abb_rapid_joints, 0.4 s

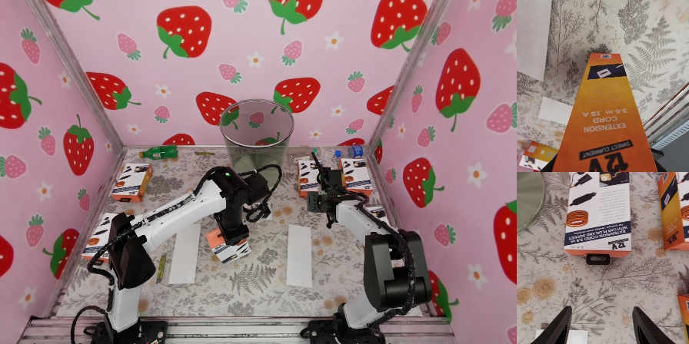R joints 5 91 54 -18 4 6, 393 -279 99, 58 -2 -81, -4 -100 -1, 61. L joints -52 116 112 -90 -3 13, 232 21 167, -1 9 -100, -91 -42 -3, 50. Camera -116 -57 885, 63 0 -77, -1 -100 0
T_ROB_R: MoveAbsJ [5.2,90.9,54.2,-18.3,4.4,6.5], vmax, fine, tool0;
T_ROB_R: g_MoveTo 61.4;
T_ROB_L: MoveAbsJ [-52.0,116.3,112.2,-90.2,-2.6,13.2], vmax, fine, tool0;
T_ROB_L: g_MoveTo 49.5;

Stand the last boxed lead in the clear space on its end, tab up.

T_ROB_R: g_MoveTo 61.8;
T_ROB_L: MoveAbsJ [-52.0,116.4,112.0,-91.2,-2.7,13.2], vmax, fine, tool0;
T_ROB_L: g_MoveTo 37.3;
